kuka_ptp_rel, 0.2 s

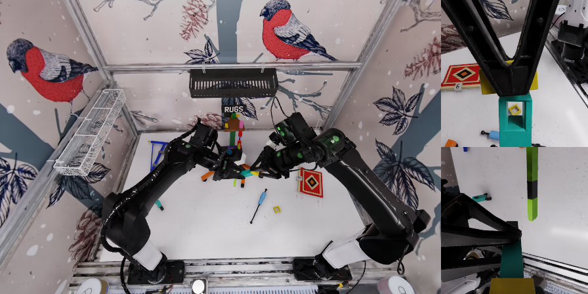R joints 38 85 105 -77 -22 54, 232 -54 334, 18 61 -77, -12 -77 -63, 25. L joints -30 93 85 -48 61 60, 247 -12 291, -19 -89 -41, -95 27 -14, 20. Camera -126 65 876, 65 -1 -76, -2 -100 -1

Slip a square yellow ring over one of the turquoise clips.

R: PTP_REL {A1 0.00, A2 0.03, A3 -0.63, A4 0.68, A5 0.00, A6 0.00}
R: GRIP(0.0)
L: GRIP(0.0)
